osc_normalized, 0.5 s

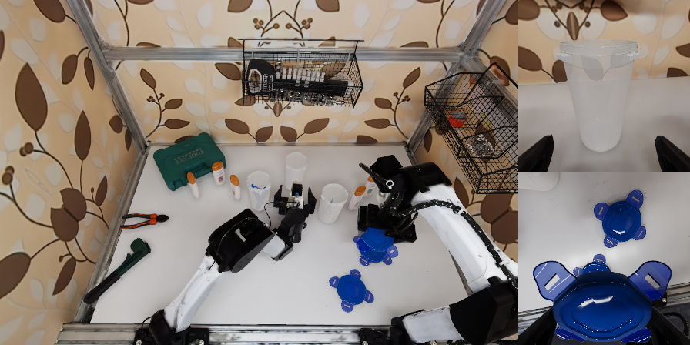R 224 -247 194, -1 0 -100, -25 -97 0, 87. L 462 -58 65, 99 -13 -3, -13 -99 0, 94. Camera -119 61 887, 63 1 -78, 0 -100 -1

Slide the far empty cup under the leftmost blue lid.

[0.000, 0.000, 0.000, 0.000, 0.000, 0.000, -0.75, 0.007, -0.003, -0.006, -0.004, -0.005, -0.005, -1.00]
